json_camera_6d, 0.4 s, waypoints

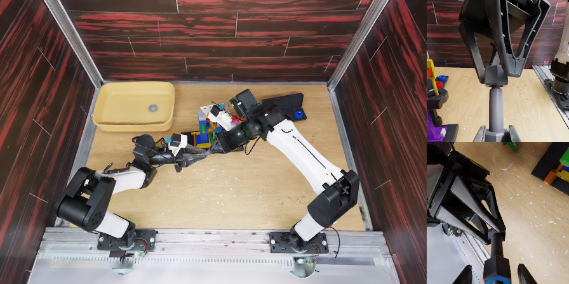R 9 19 828, -66 39 65, 61 -23 76, 40. L -40 41 865, 100 -5 1, 5 86 -51, 20. Camera 981, -1 -49 -87
{"right": {"position": [0.009, 0.019, 0.828], "rotation": [-0.442, -0.893, 0.086, 0.612, -0.229, 0.757], "gripper": 0.040}, "left": {"position": [-0.040, 0.041, 0.865], "rotation": [-0.016, -0.508, -0.861, 0.049, 0.860, -0.508], "gripper": 0.020}}

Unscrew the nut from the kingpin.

{"right": {"position": [0.009, 0.020, 0.832], "rotation": [-0.042, -0.869, 0.493, 0.749, 0.299, 0.592], "gripper": 0.040}, "left": {"position": [-0.040, 0.041, 0.865], "rotation": [-0.016, -0.508, -0.861, 0.049, 0.860, -0.508], "gripper": 0.000}}
